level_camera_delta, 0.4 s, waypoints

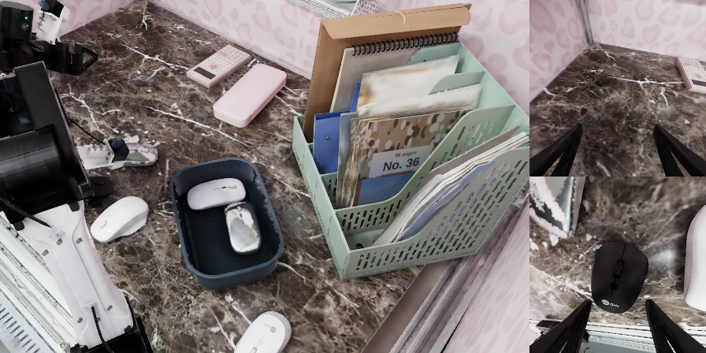R -352 657 533, -13 98 16, 51 21 -84, 68. L -434 616 919, 42 48 77, 89 -7 -44, 89. Camera 691, 1 75 66, 100 -1 0

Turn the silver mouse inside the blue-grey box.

R605448473495451486499 L500500500500500500500
